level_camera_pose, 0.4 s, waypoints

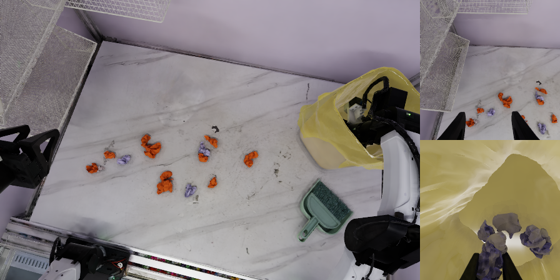R 383 698 195, -16 97 16, 93 20 -31, 24. L -303 381 114, 13 59 79, 99 1 -16, 46. Camera 770, 0 97 26, 100 0 0
R596674299484597516593520469024 L424595279513559579599501484046

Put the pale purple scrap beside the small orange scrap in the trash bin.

R596677299480596519592525471020 L424595279513559579599501484047
